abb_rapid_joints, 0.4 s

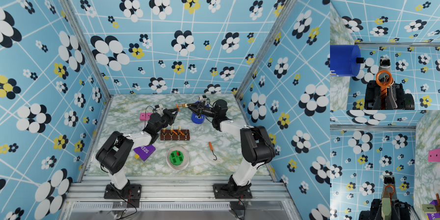R joints 11 103 58 46 -57 90, 427 -80 247, 38 93 1, 1 0 -100, 8. L joints -34 100 49 53 12 -91, 401 -6 239, 70 -72 3, -1 3 100, 6. Camera -116 65 884, 62 0 -78, 0 -100 -1
T_ROB_R: MoveAbsJ [11.0,103.3,58.2,45.7,-57.4,89.8], vmax, fine, tool0;
T_ROB_R: g_MoveTo 8.5;
T_ROB_L: MoveAbsJ [-33.8,99.5,49.4,52.8,12.0,-91.2], vmax, fine, tool0;
T_ROB_L: g_MoveTo 5.5;

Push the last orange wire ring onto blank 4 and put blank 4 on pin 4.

T_ROB_R: MoveAbsJ [12.0,104.4,58.4,45.7,-55.8,89.8], vmax, fine, tool0;
T_ROB_R: g_MoveTo 0.0;
T_ROB_L: MoveAbsJ [-33.8,99.6,49.3,52.7,12.1,-91.2], vmax, fine, tool0;
T_ROB_L: g_MoveTo 0.0;
